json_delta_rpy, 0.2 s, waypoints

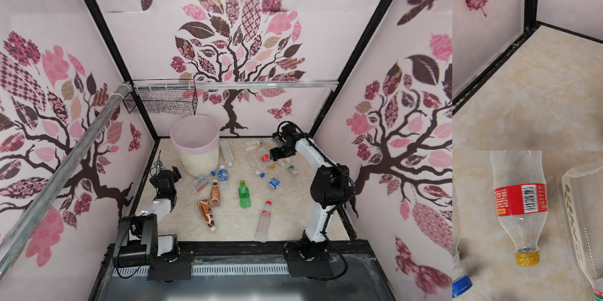R 456 -245 148, 34 11 -93, 32 -95 1, 80. L 359 389 146, 84 42 -35, 47 -88 4, 89. Camera -125 54 897, 64 0 -77, -1 -100 -1

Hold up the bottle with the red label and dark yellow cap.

{"right": {"position": {"x": -1.5, "y": 2.3, "z": -0.1}, "rotation": {"roll": 0.3, "pitch": 0.7, "yaw": 0.6}, "grip": 0.89}}
